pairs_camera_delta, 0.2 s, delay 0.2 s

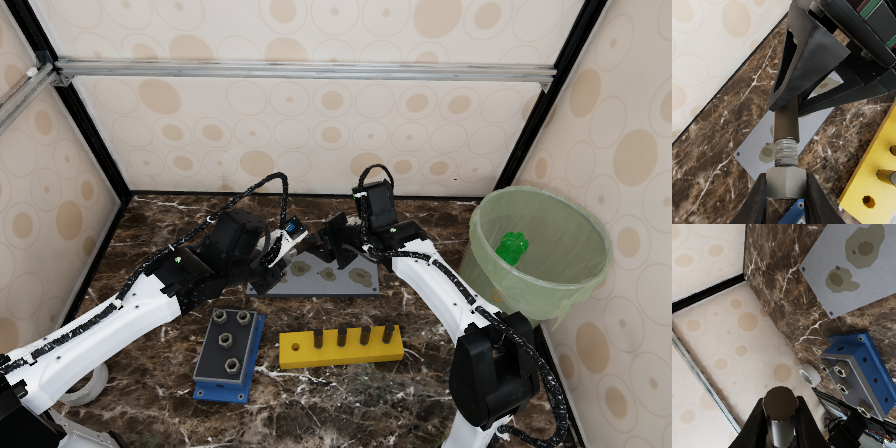R -54 41 815, -79 10 60, 30 92 24, 21. L -109 68 769, 40 -4 92, 61 76 -23, 26. Camera 881, 3 -65 -76

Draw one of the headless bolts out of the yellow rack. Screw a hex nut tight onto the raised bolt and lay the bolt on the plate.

R: position x=+1 y=+8 z=+5 rotation rx=-2.5 ry=+0.3 rz=-0.5 grip=+34 | L: position x=+4 y=-13 z=-8 rotation rx=+2.1 ry=+1.7 rz=-1.5 grip=-10
